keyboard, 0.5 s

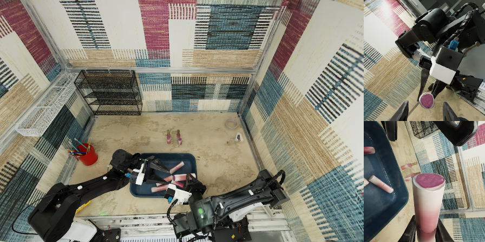R 37 665 263, -26 25 93, 32 -89 32, 24. L -57 625 254, 91 -6 -40, -24 72 -65, 45. Camera 911, 1 75 66, 100 -2 0

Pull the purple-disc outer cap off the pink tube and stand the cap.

R> x24 L> r1 x1
